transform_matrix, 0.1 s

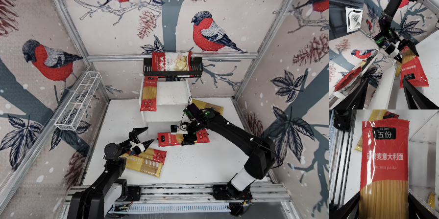R 252 -34 191, -1 46 -89, 100 9 3, 79. L 226 144 280, 42 -89 17, -50 -38 -77, 70. Camera -118 58 900, 64 0 -77, -1 -100 -1
right matrix: -0.090 0.996 -0.011 0.252 0.883 0.085 0.462 -0.034 0.461 0.032 -0.887 0.191; gripper: 0.079
left matrix: -0.758 -0.503 0.415 0.226 -0.235 -0.383 -0.893 0.144 0.609 -0.775 0.172 0.280; gripper: 0.070

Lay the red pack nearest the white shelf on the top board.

right matrix: -0.108 0.993 -0.052 0.246 0.871 0.120 0.477 -0.041 0.480 0.007 -0.877 0.206; gripper: 0.038
left matrix: -0.874 -0.368 0.317 0.225 -0.250 -0.219 -0.943 0.142 0.417 -0.904 0.100 0.270; gripper: 0.071
